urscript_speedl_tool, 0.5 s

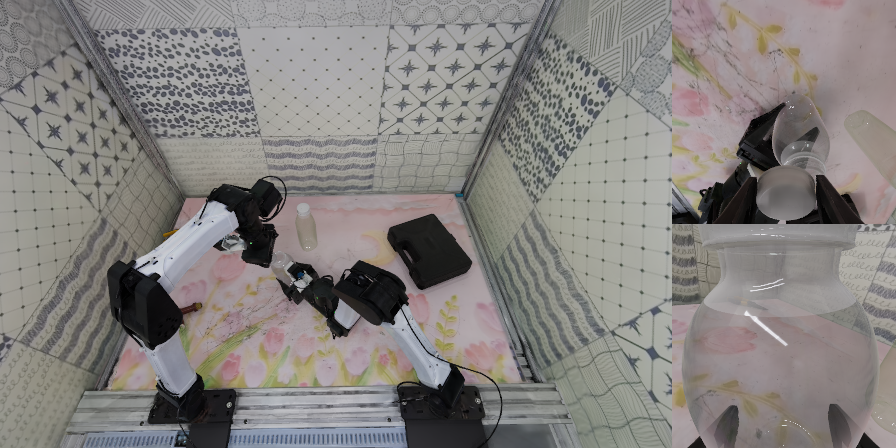R -163 822 480, -74 6 67, 66 -14 74, 62. L -196 688 449, 7 99 9, 6 -10 99, 40. Camera 879, -1 77 63, 100 1 0

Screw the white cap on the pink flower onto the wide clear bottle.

speedl(in_tool([-0.005, 0.001, -0.001, 0.00, 0.00, 0.00]), a=5) # right
rq_move(88) # right
speedl(in_tool([-0.017, 0.023, 0.001, -0.02, -0.01, 0.01]), a=5) # left
rq_move(152) # left
